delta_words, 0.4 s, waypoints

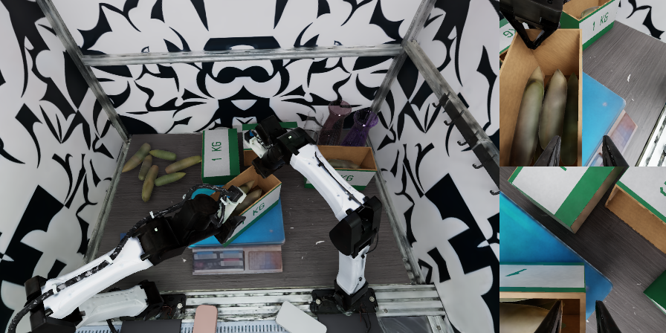R 33 720 493, -27 91 30, 75 0 66, 29. L -44 688 313, 61 59 53, 65 1 -76, 36. Camera 959, -1 82 57, 100 1 0

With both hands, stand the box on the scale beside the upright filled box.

R right 4 down 15 near 4 tipaway 1 tipleft 1 close 4 L left 1 down 23 tipaway 0 close 5
